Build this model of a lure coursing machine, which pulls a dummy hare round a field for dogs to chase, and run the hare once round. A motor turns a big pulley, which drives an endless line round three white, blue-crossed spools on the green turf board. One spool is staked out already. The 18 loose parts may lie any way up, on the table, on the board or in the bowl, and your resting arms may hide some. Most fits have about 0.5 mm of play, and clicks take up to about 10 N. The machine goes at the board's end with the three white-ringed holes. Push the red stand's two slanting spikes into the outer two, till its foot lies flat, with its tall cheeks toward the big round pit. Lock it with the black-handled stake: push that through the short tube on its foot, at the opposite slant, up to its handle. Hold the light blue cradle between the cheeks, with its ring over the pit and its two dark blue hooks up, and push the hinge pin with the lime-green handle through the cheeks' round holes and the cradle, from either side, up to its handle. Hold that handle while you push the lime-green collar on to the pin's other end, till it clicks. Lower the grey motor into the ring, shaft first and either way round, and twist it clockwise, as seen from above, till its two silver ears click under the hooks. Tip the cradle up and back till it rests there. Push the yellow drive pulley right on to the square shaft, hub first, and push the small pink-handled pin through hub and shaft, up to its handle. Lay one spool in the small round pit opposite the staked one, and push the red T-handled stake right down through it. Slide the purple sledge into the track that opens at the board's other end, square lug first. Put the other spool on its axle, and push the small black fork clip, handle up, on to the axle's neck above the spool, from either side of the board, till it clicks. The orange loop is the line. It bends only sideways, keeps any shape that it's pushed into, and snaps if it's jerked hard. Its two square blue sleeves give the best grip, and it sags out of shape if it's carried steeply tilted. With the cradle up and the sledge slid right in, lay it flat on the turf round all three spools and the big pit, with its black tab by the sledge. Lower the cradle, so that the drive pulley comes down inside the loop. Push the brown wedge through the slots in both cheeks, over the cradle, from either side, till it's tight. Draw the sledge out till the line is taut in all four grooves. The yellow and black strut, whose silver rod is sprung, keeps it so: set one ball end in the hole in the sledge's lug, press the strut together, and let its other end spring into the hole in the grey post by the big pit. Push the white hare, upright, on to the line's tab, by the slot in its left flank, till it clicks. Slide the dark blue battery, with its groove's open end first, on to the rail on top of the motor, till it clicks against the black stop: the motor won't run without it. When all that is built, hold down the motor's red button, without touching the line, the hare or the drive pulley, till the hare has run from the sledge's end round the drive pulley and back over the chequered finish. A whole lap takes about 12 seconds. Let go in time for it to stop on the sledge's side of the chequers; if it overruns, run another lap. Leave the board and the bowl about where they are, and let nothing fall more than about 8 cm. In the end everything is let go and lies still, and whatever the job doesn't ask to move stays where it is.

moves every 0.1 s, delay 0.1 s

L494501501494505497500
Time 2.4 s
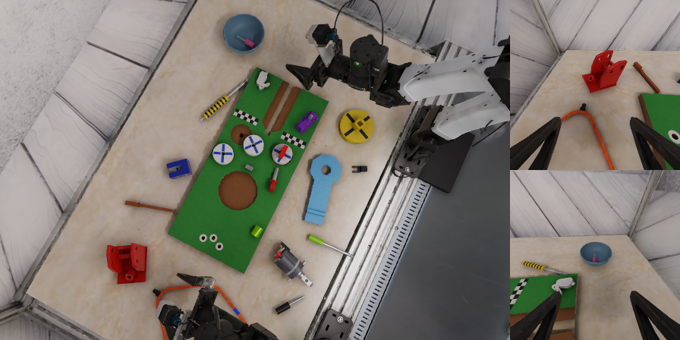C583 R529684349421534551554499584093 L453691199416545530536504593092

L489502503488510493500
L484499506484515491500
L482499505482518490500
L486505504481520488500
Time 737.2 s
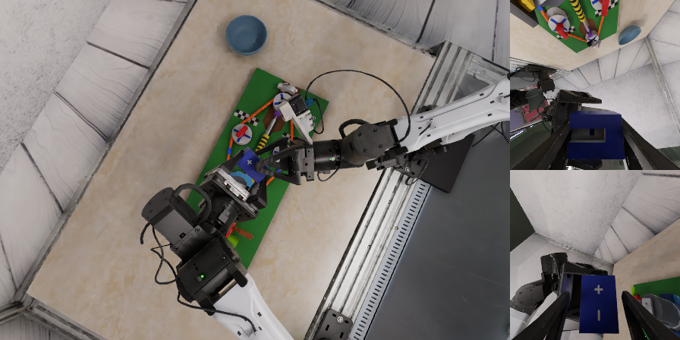C583 R501641271401493488489592537070 L502644271546543578428466561056

R500501499500500500460
R500501500500500500460
R501499499500500500461
R501499499500499500462
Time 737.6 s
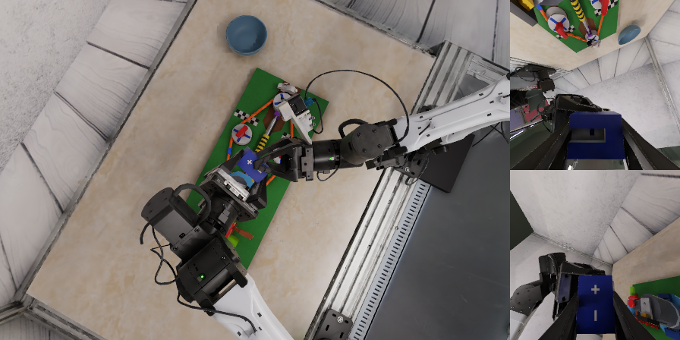C583 R501642271401494489490592537040 L502644271546543578428466561056

R501499499500499500462
hold
R501499498
R501499499
hold
L500501500499500500514
R501499498 L500501500499500500513
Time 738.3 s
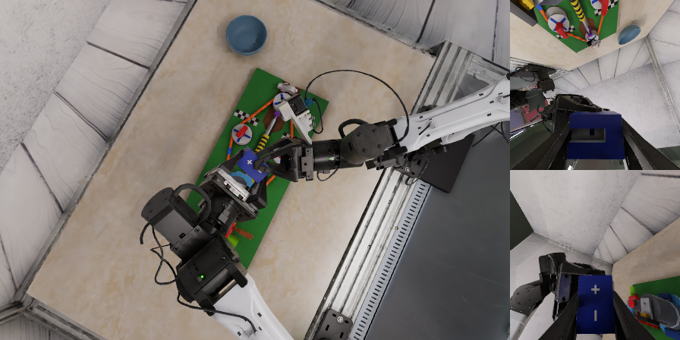C583 R501642271401494489490592537040 L502644271546543578428466561056

R501499498 L500501500499500500512
hold
R500498503 L499502499
R500497503 L499502500
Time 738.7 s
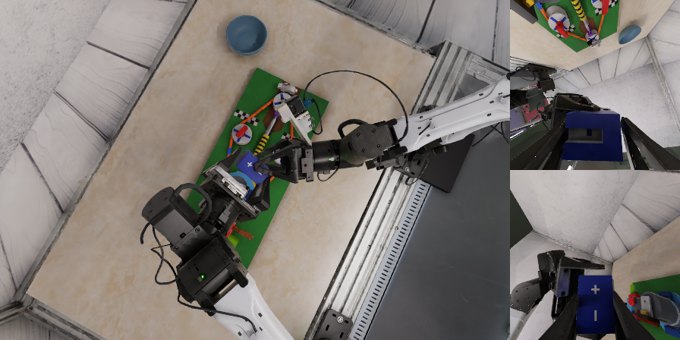C583 R501642270401494487490592538040 L502644271546543578428467561067

R501497502 L499502500
R501497502
R501497502
R501497502
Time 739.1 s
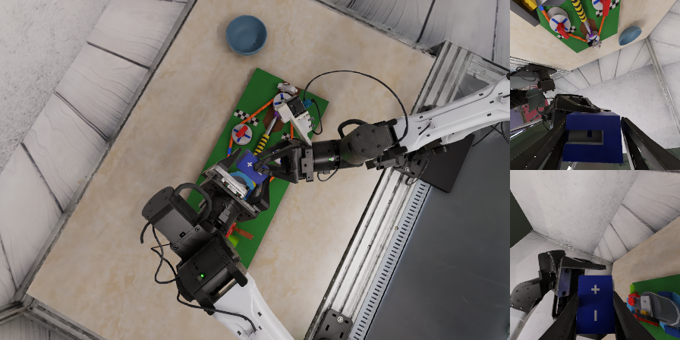C583 R501642270401494487490592538040 L502644271546543577428467561067

R501497501
R501498501
hold
hold
hold
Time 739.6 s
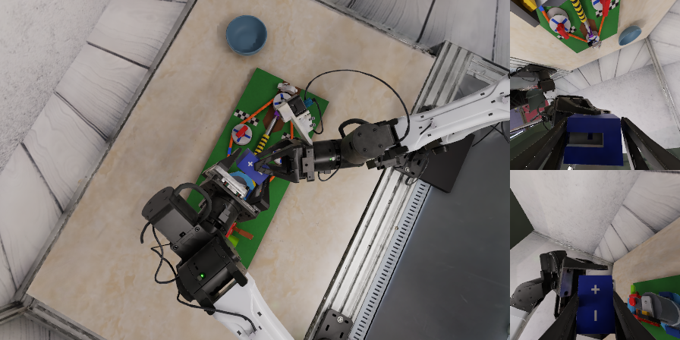C583 R502642270401494487489592537040 L502644271546543577428467561067

L497497493500501499500
L496495488
L496494485
L497495487
L496494488
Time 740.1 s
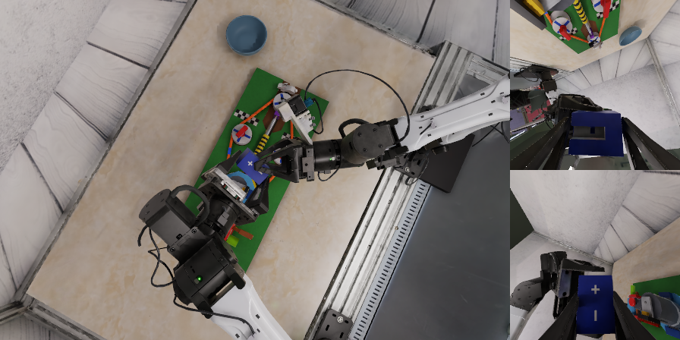C583 R502642270401494487489592537040 L501644269547545577429467562067

L497491490
L496490491
L495492491
L495494491
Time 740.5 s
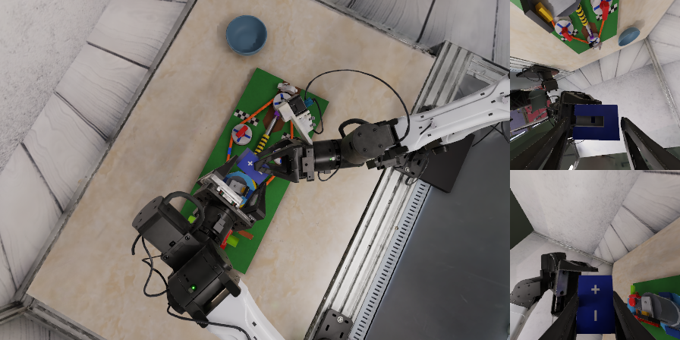C583 R502642270401494487489592537040 L500642266546545577429466562067

L495495492
L497495493
L499496495
L501497496
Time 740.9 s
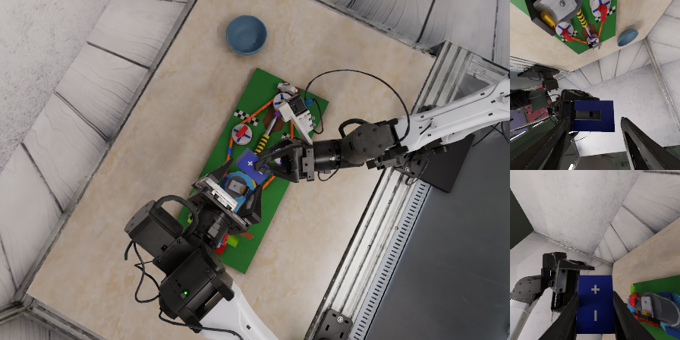C583 R502642270401494487489592537040 L498641265546545576429466562067

L500497497
L500497497
L499498498
hold
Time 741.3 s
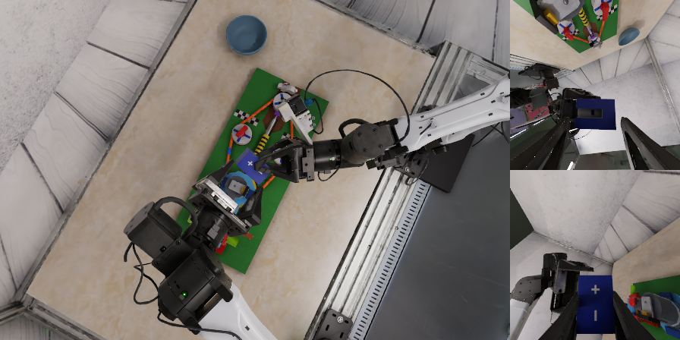C583 R502642270401494487489592537040 L498640264547544576429467563067

hold
hold
hold
hold
